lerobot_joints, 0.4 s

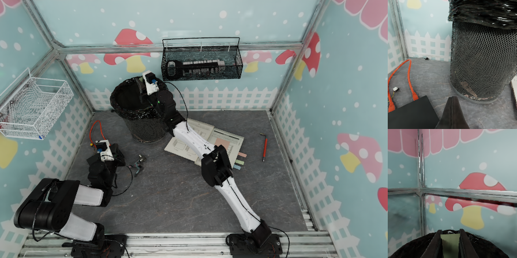R joints 40 149 145 23 -1 0, 558 157 378, 73 60 33, 64 -77 1, 17. L joints -6 89 13 72 -6 -6, 374 291 143, 100 2 -7, 3 -99 10, 0. Camera -115 -62 882, 63 -1 -78, -1 -100 0
{"right_j1.pos": 40.1, "right_j2.pos": 148.9, "right_j3.pos": 144.9, "right_j4.pos": 23.4, "right_j5.pos": -0.7, "right_j6.pos": -0.4, "right_grip.pos": 18, "left_j1.pos": -5.7, "left_j2.pos": 88.6, "left_j3.pos": 12.9, "left_j4.pos": 71.8, "left_j5.pos": -6.1, "left_j6.pos": -5.9, "left_grip.pos": 0}

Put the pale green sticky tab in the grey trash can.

{"right_j1.pos": 40.1, "right_j2.pos": 148.9, "right_j3.pos": 144.9, "right_j4.pos": 23.4, "right_j5.pos": -0.7, "right_j6.pos": -0.4, "right_grip.pos": 36, "left_j1.pos": -5.7, "left_j2.pos": 88.6, "left_j3.pos": 12.9, "left_j4.pos": 71.8, "left_j5.pos": -6.1, "left_j6.pos": -5.9, "left_grip.pos": 0}
